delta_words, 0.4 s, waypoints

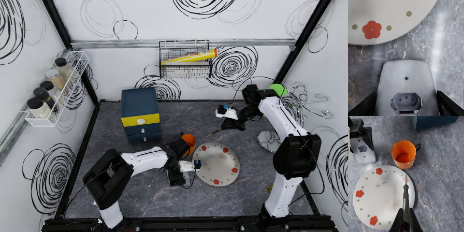R 240 678 504, -59 80 3, 6 1 100, 9. L 35 837 334, 30 95 1, 10 -2 -99, 84. Camera 886, 1 77 64, 100 -1 0

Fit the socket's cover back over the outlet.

R right 0 tipaway 0 close 9 L left 4 down 7 tipaway 0 close 3
